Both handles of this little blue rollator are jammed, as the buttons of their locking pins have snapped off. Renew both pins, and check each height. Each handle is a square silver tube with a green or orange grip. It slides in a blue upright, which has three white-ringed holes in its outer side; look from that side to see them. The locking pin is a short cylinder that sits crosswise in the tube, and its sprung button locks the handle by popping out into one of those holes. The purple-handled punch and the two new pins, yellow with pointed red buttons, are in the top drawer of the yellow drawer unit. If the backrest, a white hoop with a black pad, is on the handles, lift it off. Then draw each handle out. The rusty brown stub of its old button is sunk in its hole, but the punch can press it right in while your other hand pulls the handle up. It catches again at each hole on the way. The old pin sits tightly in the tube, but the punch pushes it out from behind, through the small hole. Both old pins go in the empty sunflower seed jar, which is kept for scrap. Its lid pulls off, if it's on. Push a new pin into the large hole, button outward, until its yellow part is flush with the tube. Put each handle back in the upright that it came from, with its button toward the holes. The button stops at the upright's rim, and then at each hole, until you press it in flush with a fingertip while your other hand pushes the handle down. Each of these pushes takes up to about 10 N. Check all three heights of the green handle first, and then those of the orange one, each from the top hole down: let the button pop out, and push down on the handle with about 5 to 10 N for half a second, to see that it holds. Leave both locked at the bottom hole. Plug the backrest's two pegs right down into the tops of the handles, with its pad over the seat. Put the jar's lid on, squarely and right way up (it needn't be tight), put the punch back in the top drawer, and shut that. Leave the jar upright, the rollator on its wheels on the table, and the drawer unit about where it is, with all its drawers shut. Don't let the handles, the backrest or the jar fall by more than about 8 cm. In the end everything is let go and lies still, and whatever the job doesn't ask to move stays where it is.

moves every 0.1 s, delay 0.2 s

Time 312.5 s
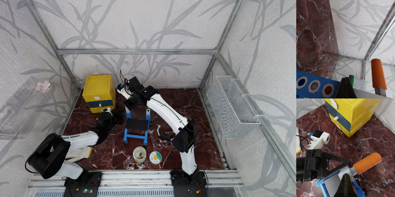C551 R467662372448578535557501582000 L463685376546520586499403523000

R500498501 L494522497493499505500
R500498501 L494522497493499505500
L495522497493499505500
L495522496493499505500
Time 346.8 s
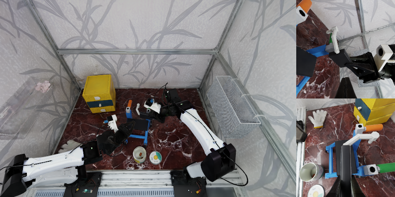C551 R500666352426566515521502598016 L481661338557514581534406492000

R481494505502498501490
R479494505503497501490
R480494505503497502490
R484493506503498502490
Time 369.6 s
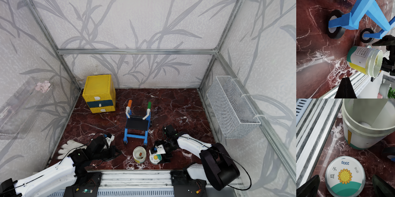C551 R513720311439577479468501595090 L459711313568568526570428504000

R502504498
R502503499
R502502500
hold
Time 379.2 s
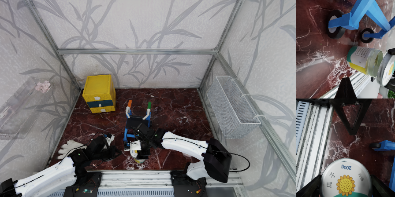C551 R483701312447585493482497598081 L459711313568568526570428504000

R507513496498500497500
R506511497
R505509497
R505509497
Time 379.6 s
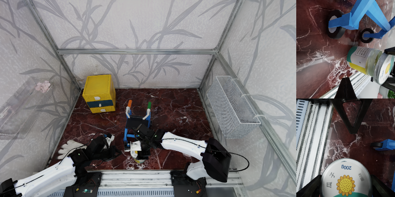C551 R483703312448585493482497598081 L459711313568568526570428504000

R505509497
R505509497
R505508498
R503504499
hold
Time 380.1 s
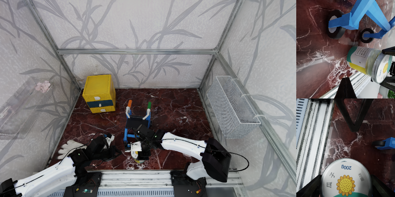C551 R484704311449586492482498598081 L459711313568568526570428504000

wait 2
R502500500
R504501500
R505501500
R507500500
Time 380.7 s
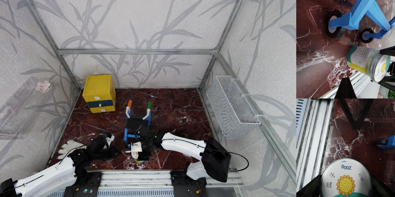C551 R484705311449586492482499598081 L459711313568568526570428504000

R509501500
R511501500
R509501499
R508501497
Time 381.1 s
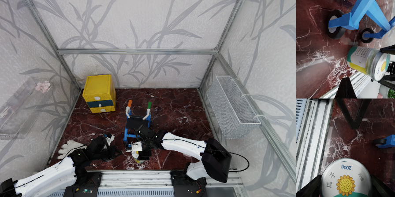C551 R485705312448585493483498598081 L459711313568568526570428504000

R507501497
R507501497
R507501497
R507501497
R506501498
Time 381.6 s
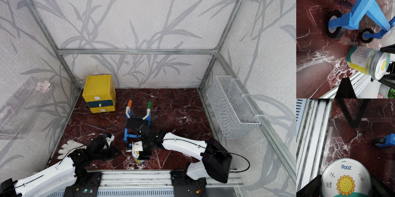C551 R485705312448585492483498598081 L459711313568568526570428504000

R505500498
R503500499
R502500499
hold
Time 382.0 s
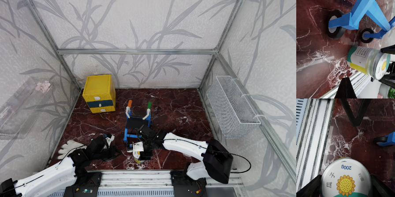C551 R486705312449585492482499598081 L459711313568568526570428504000

hold
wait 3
R496499501500500505500
R493498501499499510500
R493499501499499514500
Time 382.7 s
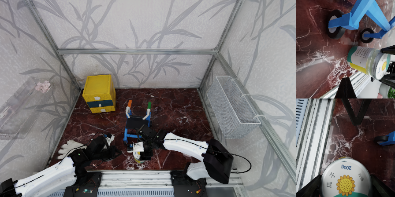C551 R487705311449586491482499598081 L459711313568568526570428504000

R493500501498499515500
R494501501499499514500
R495502501499499513500
R497504501499499509500
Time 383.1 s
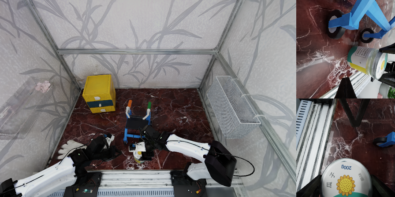C551 R487706311440580490483499598081 L459711313568568526570428504000

R498506500499499506500
R499508500
R499507500
R499506500
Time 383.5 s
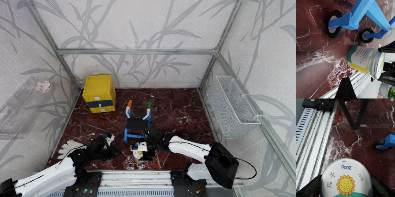C551 R487707311434574489483499598081 L459711313568568526570428504000

R499505500
R499505500
R499505500
R499505500
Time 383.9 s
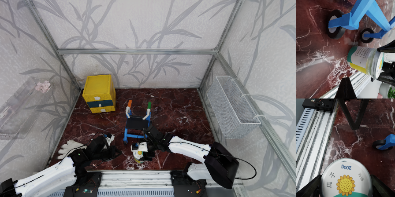C551 R487707311433573489483499598081 L459711313568568526570428504000

R499504500
R500504500
R500504500
R501503500
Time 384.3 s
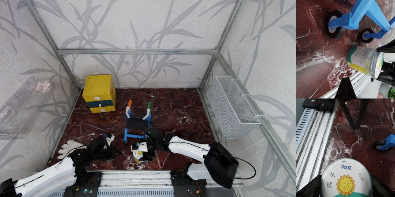C551 R487707311432573489482499598081 L459711313568568526570428504000

R501503500
R501503500
R501503500
R501503500
R501503500
R501503500
R501503500
R501503500
R501502500500501498514
R501502500
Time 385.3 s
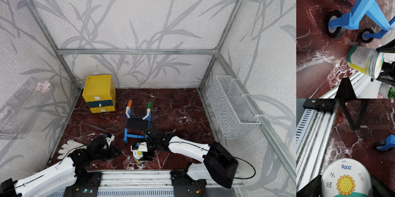C551 R486707311432573488482499598081 L459711313568568526570428504000

R502501500500501498507 L499502499499500501500
R500495500500501499500 L499503498
R501487499499501498500 L496500496498500502523
R503481499498502496500 L493497495498500502523
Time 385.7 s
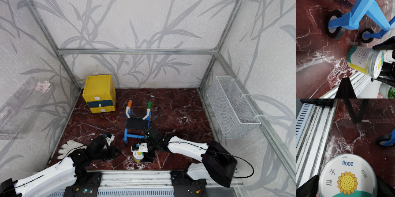C551 R488710311435575488483501599090 L459711313568568526570428504000

R502472499498502496500 L491493494498500502536
R501467498499501497500 L491489495499501501524
R506462496499501498500 L493486496499502501535
R511462495498500498500 L494486496499502501524
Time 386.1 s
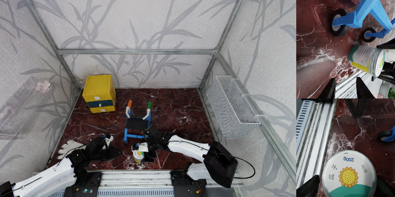C551 R490708311440579487484504599090 L457711312567569526570429506039

R513465495 L496488495499502501512
R510469498499500501500 L496491495499502501524
R507472500500500503500 L497492497500502500524
R503473502501500504500 L498490499501501500512
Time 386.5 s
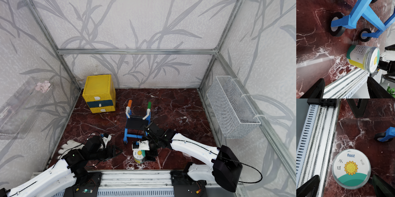C551 R493700310442581487485505599090 L456707311568569526570429505074

R500472503502500505500 L500490500
R498473503502500506500 L501489500
R498474503502499506500 L501490500501501499500
R497474503502499506500 L500491500
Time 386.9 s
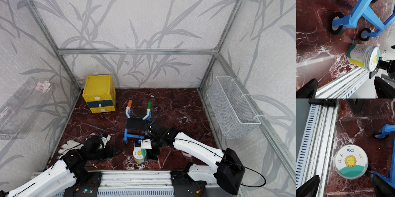C551 R495696310443581487486506599090 L455706311568569526570429506091

R497473502502499507500 L500491500
R496474502502499507500 L500491500502501499500
R496477501502499507500 L501491500
R495479500501499507500 L501492500
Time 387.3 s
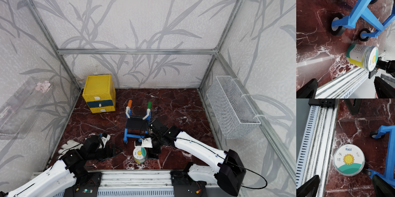C551 R496694311443581489486504599090 L455706311568569526570429506091

R494481499501499506500 L501493500
R494481500501499506500 L501494500
R494481500501499506500 L501494500
R494481500501499506500 L501496500
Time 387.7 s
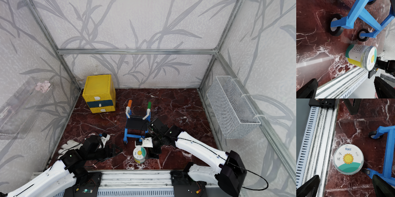C551 R496693312442581489486504599090 L455704311568568527570428505091

R494484500501499506500
R497490499500500504500
R499497499
hold
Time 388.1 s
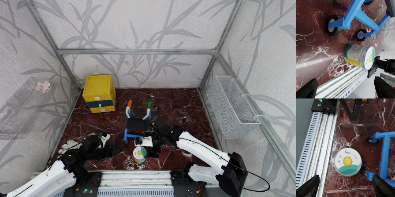C551 R495689312439578489485502599090 L455703311568568527569428504091

hold
hold
hold
hold
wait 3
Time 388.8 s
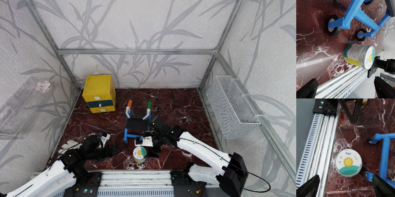C551 R495688311438578489485502599090 L455703311569568527569428504091

hold
hold
hold
hold
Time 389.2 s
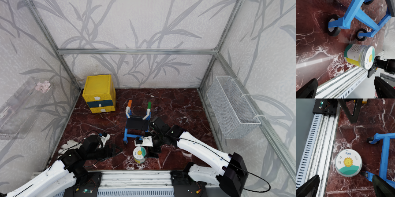C551 R495688311438578489486503599090 L455703311568568527569428504091

hold
hold
hold
hold
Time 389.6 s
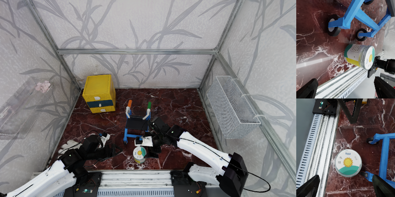C551 R495688311438577489486502599090 L455703311568568527569428504091

done
